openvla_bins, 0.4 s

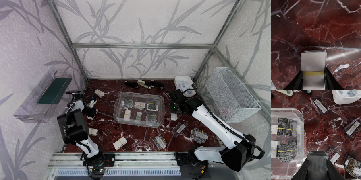R 268 131 794, 5 20 98, 99 11 -8, 32. L -348 193 927, 8 42 91, 96 21 -19, 45. Camera 883, 1 -63 -77

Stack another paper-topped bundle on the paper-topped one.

128 128 128 128 128 128 60 128 128 128 128 128 128 0
